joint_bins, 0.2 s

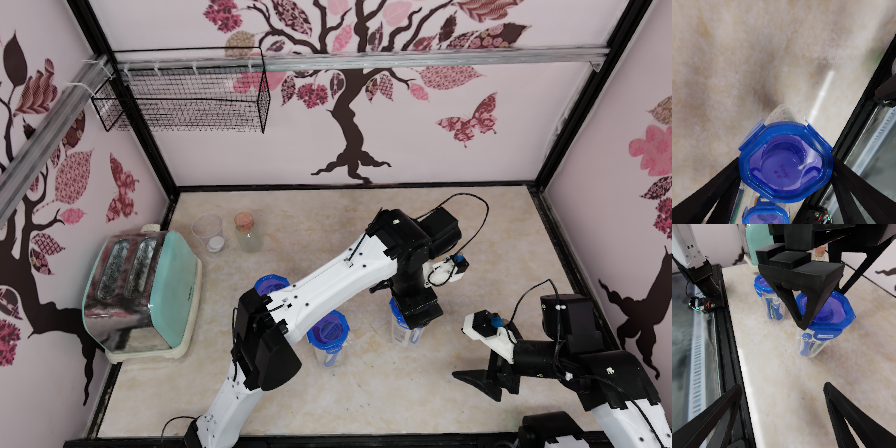R joints 6 35 37 -58 -46 -46, 139 -168 188, 32 75 -58, 92 -39 -1, 83. L joints -57 125 132 -85 4 13, 238 -86 193, 5 -21 -98, -94 -34 2, 86. Camera -125 51 882, 64 1 -77, -1 -100 -2

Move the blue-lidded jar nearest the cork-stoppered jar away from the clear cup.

128 128 128 128 128 128 228 127 125 116 140 129 128 210
